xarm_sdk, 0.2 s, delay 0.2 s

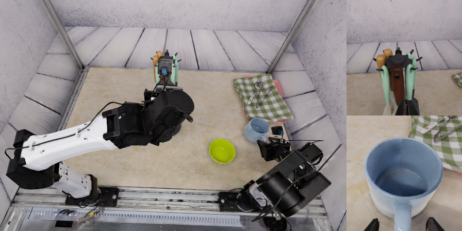R 247 -420 66, 84 18 -52, 26 -96 8, 47. L 245 12 422, 99 -4 -15, -4 -100 -1, 0. Camera -142 -11 825, 56 1 -83, 3 -100 2
right.set_servo_cartesian([247.5, -420.1, 66.0, 171.5, -58.4, 22.3])
right.set_gripper_position(451)
left.set_servo_cartesian([244.7, 12.1, 422.5, -175.9, -81.5, -6.5])
left.set_gripper_position(0)

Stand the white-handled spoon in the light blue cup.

right.set_servo_cartesian([236.5, -406.3, 55.0, 181.3, -57.3, 13.7])
right.set_gripper_position(461)
left.set_servo_cartesian([244.7, 11.9, 422.2, -175.6, -81.5, -6.8])
